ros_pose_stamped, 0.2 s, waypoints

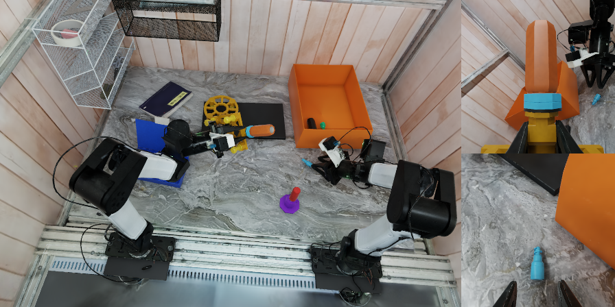R 315 -242 46, 49 64 -59, 78 -63 -3, 39. L 296 26 222, 32 -95 7, -69 -28 -67, 22. Camera -186 33 894, 52 3 -85, 7 -100 1
right_pose: {position: {x: 0.3149, y: -0.2423, z: 0.0460}, orientation: {x: -0.807, y: -0.377, z: -0.403, w: 0.208}}
right_gripper: {position: 0.0388}
left_pose: {position: {x: 0.2960, y: 0.0264, z: 0.2216}, orientation: {x: 0.374, y: -0.570, z: 0.708, w: 0.186}}
left_gripper: {position: 0.0220}

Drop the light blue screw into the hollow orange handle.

right_pose: {position: {x: 0.3219, y: -0.2336, z: 0.0274}, orientation: {x: -0.805, y: -0.376, z: -0.411, w: 0.204}}
right_gripper: {position: 0.0376}
left_pose: {position: {x: 0.2948, y: 0.0248, z: 0.2172}, orientation: {x: 0.375, y: -0.576, z: 0.682, w: 0.250}}
left_gripper: {position: 0.0165}
